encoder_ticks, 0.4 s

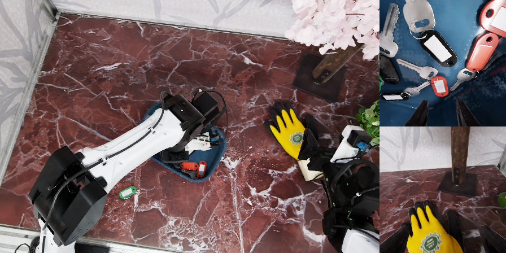R joints -4 86 20 45 -9 2, 385 -309 115, 94 8 -32, 5 -99 -9, 88. L joints -37 125 97 -71 -6 38, 308 87 45, -6 18 -98, -97 -23 1, 34. Camera 158 15 766, 30 4 -95, 14 -99 1
2001,3022,2281,2564,1941,2074,88,1625,3466,3149,1242,1976,2482,34

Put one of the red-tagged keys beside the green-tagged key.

2001,3022,2281,2564,1941,2074,88,1638,3480,3145,1255,1990,2403,34
